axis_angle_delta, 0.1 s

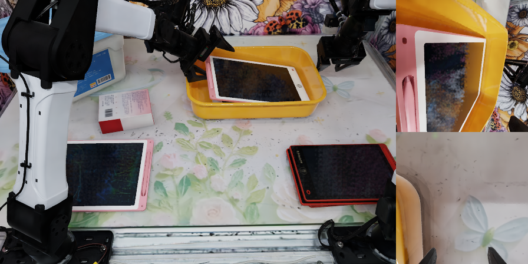R 466 -325 66, 32 1 -95, 2 -100 0, 50. L 444 -18 103, 21 -79 -58, 8 -57 81, 93. Camera -196 42 547, 67 0 -75, -1 -100 -1

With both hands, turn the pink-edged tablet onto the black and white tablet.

right rotation: 0.23 -0.97 0.10 0.1; gripper: 5.0
left position: 0.1 -0.9 2.9; rotation: -0.94 -0.29 -0.19 11.1; gripper: 9.3
